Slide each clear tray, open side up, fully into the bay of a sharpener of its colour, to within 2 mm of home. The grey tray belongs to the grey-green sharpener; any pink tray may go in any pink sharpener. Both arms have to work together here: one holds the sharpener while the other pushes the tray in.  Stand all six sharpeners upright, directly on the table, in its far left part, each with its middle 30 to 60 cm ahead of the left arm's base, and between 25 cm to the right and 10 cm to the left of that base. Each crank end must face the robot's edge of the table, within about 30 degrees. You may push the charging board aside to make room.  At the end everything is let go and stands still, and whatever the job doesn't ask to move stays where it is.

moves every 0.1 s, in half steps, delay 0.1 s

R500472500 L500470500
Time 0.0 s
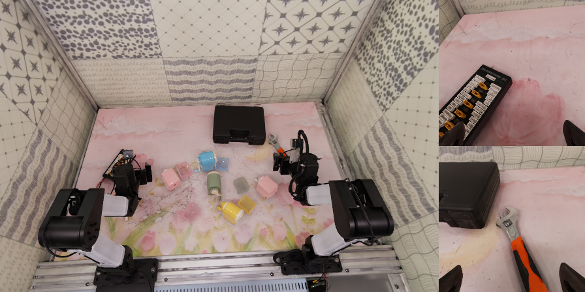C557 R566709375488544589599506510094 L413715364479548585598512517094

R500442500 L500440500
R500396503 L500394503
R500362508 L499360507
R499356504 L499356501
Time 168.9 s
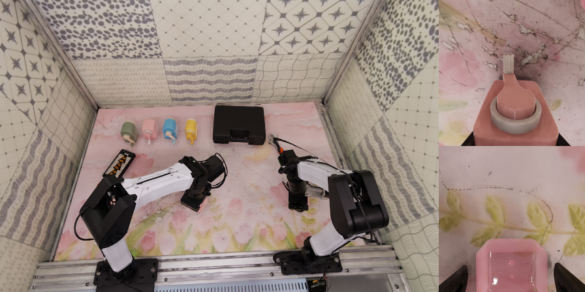C557 R579725331533594494481500402083 L479715326493600506546498589055

L491514492496498504490
L488508492496498504490
L488504492496498504490
L488504492496498504490
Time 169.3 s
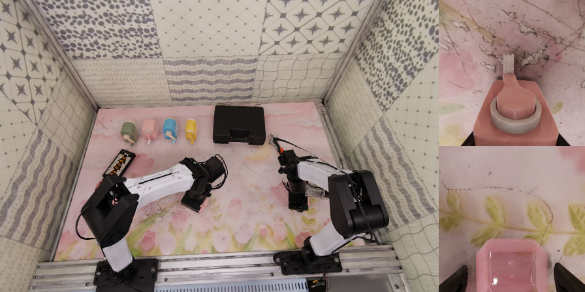C557 R579725331533594494481500402083 L479716326493600506546497589055

L488504492496498504490
L488504492496498504490
L488504492496498504490
L488504492496498504490
L488504492496498504490
L488504492496498504490
L488504492496500504490
L490502493496500504490
L491502492496500504490
L491502492496500504490
L491502492496500504490
L490502493496500504490
L491502492496500504490
L491502492
L491502492496500504527
L491502492496500504527
L496500496497500503519
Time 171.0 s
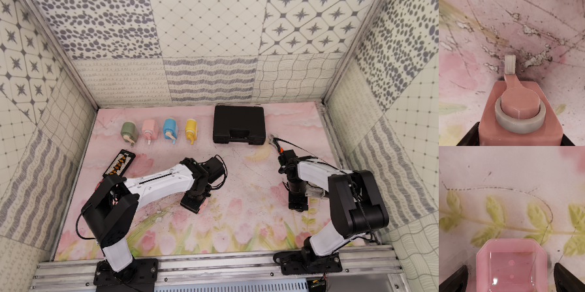C557 R579725331533594494481500402083 L477717324491599504546501589071

L512490511504500493500
L517488516507500490500
L517488516507500490500
R500500500501500499484 L519488515505502491500
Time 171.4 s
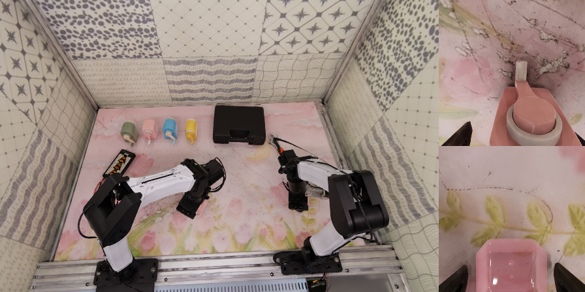C557 R579725331533594494481500402083 L476718323488599501546504589080

R500500500501500499484 L517488514507502493500
R499500501501500499491 L515490514507500493500
L510494510505500494500
L504494507
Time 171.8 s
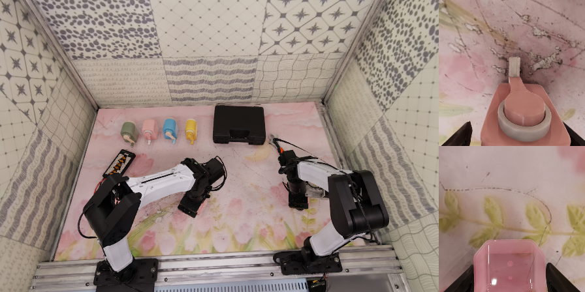C557 R579726331533594493481500402068 L477717324490599503546502589080

L503494503
R500498503501502499468 L501484501
R500498503501502499468 L501478501
R501498501500500500483 L501456501501500499500
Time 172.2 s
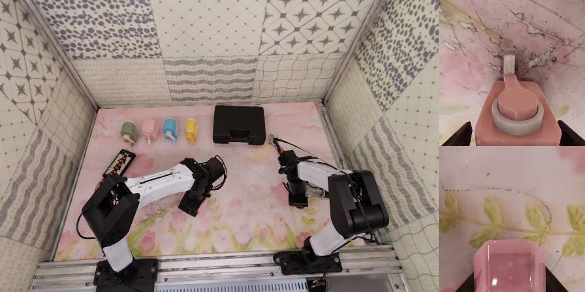C557 R579726331533594493480500402053 L478716325492600505546499589080

R500498503500500500483 L499436499501500499500
R500492503500500500483 L491418495500506503500
R499486504 L484410491499510507500
R500482506 L478422485496512510500
